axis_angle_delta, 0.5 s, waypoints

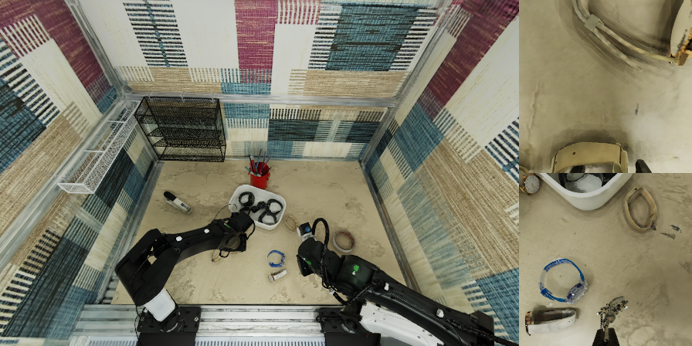R 181 -144 156, 55 22 -80, 35 -94 -2, 3. L 252 100 23, 21 -6 -98, -4 -100 6, 32. Camera -60 18 894, 62 -1 -78, 0 -100 2

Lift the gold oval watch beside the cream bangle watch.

right position: 5.5 -13.0 -0.8; rotation: -0.09 0.38 -0.92 18.2; gripper: 0.0
left position: 0.1 -0.1 -0.1; rotation: -0.64 -0.21 -0.74 0.6; gripper: 0.0
